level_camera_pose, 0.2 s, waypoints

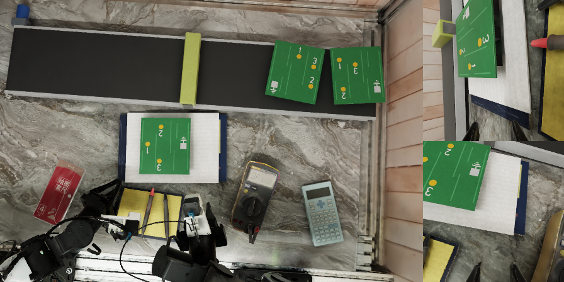R -32 866 -63, -3 69 72, 98 -12 15, 26. L -246 911 -13, 46 53 71, -6 82 -57, 28. Camera 981, -1 99 11, 100 1 0
R492717234497569572598488515026 L439728247546553571494582443028

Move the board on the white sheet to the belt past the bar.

R501716236503567574594473520027 L446724247556542572493588453032
